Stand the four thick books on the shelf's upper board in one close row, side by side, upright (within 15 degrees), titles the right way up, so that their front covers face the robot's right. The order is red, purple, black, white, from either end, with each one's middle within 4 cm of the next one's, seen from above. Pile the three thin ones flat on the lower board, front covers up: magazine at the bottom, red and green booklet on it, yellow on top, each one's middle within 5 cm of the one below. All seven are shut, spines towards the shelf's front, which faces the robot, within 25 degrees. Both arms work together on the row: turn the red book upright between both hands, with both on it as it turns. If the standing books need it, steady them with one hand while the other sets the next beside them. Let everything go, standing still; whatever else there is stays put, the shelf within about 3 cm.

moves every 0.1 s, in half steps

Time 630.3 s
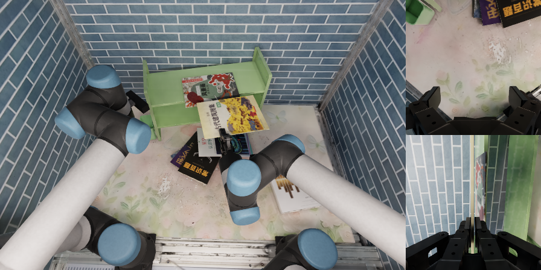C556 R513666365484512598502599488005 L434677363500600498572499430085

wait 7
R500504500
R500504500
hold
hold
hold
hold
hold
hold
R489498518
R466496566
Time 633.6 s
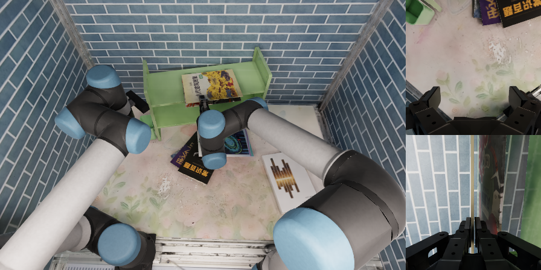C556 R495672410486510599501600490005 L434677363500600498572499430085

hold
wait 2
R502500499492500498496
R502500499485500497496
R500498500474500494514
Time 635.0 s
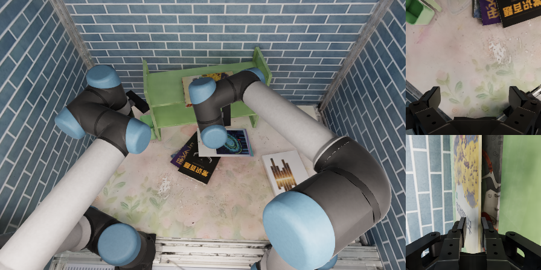C556 R495672409487542590507591458019 L434677363500600498572499430085

R502504476493500500500
R502502476
R502500476
R502500476
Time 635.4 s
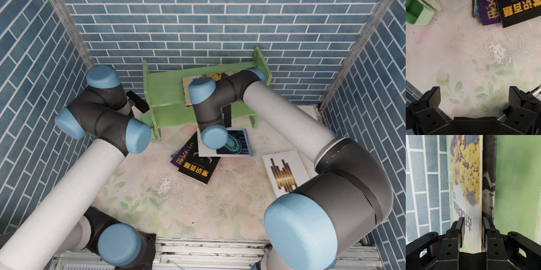C556 R496673407487545588507589456022 L434677363500600498572499430085

R503502477
R503502477
R502502480
R502502480
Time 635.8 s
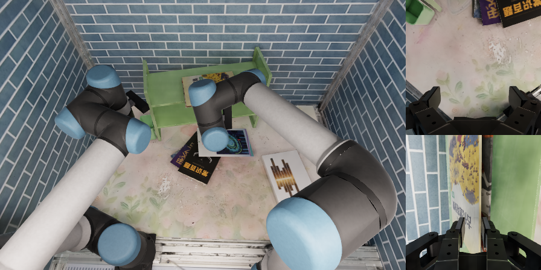C556 R496673405487545588507589456022 L434677363500600498572499430085

R502502483
R502502483
R502502483
R501500486
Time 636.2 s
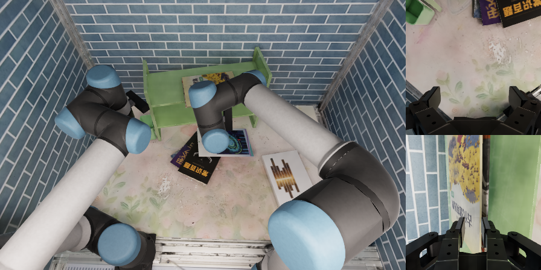C556 R496673403487545588507589455022 L434677363500600498572499430085

R501500486
R501500486
R501502486
R501502486
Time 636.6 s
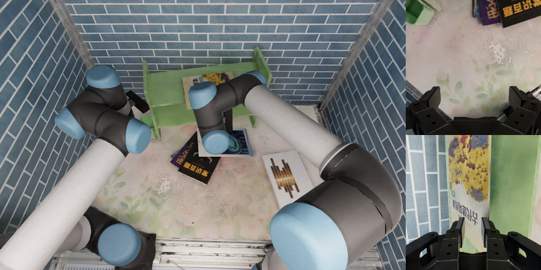C556 R496672402487545588507589456022 L434677363500600498572499430085

R501502486
R501502486
R501502486
R502502487
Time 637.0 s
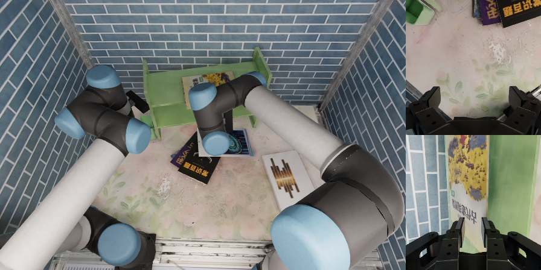C556 R496672401487545588507589456022 L434677363500600498572499430085

R502502487
R501502490
R502502492
R500502493
R500504493
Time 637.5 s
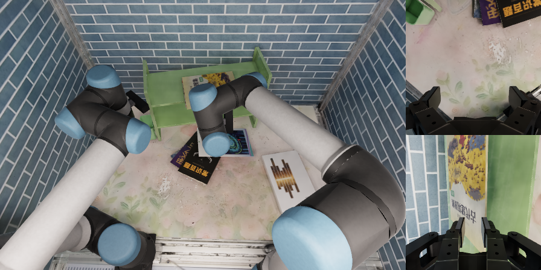C556 R497672401487545588507589456022 L434677363500600498572499430085

R500502496
R500502496
hold
hold
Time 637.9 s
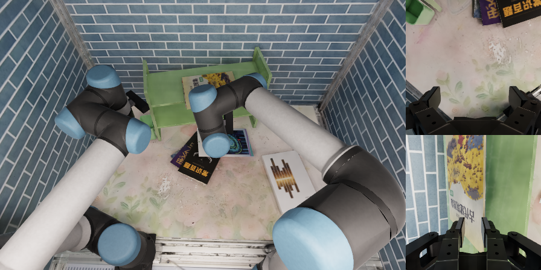C556 R497673400487545588507589455022 L434677363500600498572499430085

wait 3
R503510501
R512540497501502502500
R526582489500504504500
R547630477499506505500
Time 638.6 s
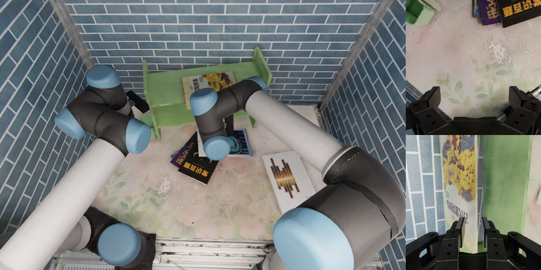C556 R497675399487545588507589455022 L434677363500600498572499430085

R565674460498508508500
R583706440497510511500
R597722416495512512500
R579674429497510511500
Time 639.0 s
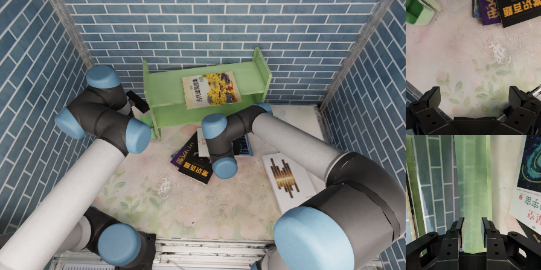C556 R507700393489546588501589454022 L434677363500600498572499430085

R586668413497510511500
R586658402497508511500
R589652393499508510500
R582634395498508508500
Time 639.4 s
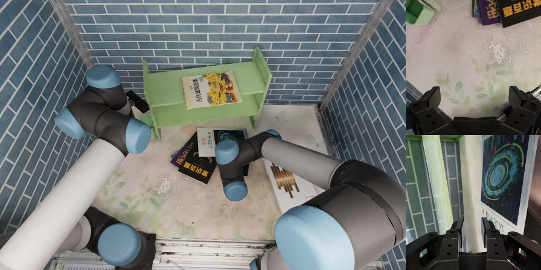C556 R517720382490546588496588453022 L434677363500600498572499430085

R566602414500506507500
R544566440499504505500
R526538464
R515518482
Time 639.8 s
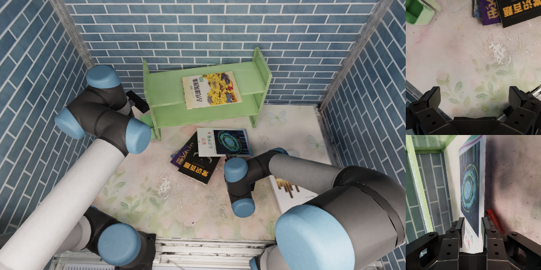C556 R523730373491547588493588453022 L434677363500600498572499430085

R507508492
R503504498
hold
hold
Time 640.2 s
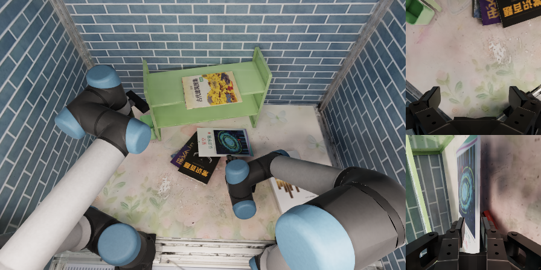C556 R524730372491547588492588452022 L434677363500600498572499430085

hold
hold
R499502510500500500514
R497506518499502498514
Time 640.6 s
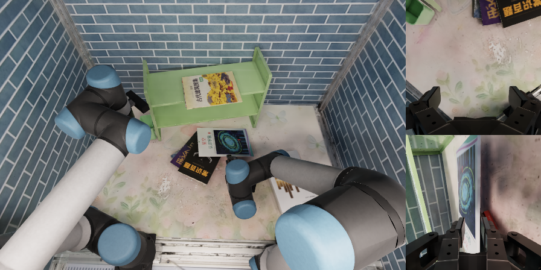C556 R524730372491547588492588453022 L434677363500600498572499430085

R496516525499502498520
R495524528501502497520
R494526526502502499511
R496524530502502499507
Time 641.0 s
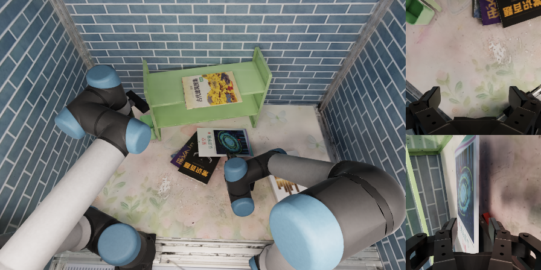C556 R523733375492547588492588453041 L434677363500600498572499430085

R496520533
R497516534
R496512530
R496510530
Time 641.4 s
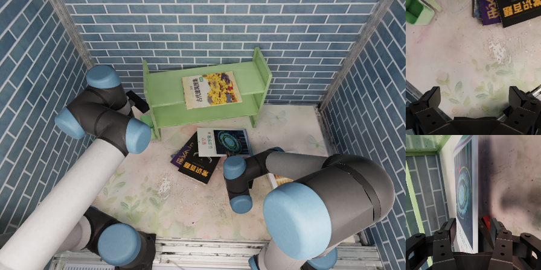C556 R523735379492547588492588453043 L434677363500600498572499430085

R495506528
R495504528
R496504525
R496502525
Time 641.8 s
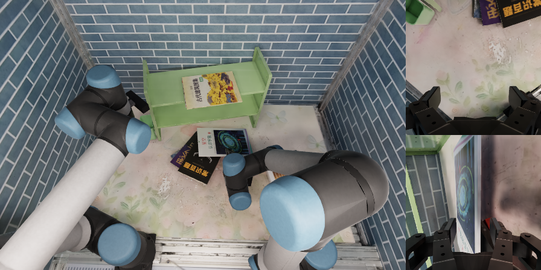C556 R523736381493547588492588453043 L434677363500600498572499430085

R497502523
R497502518
R498496508502500499485
R498492501506500499485
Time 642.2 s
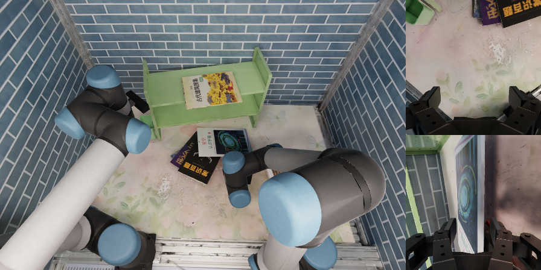C556 R523736383493546588492588453043 L434677363500600498572499430085

R498492497513500499471
R499494494519502501471
R498496492523502500481
R498498492523502500486
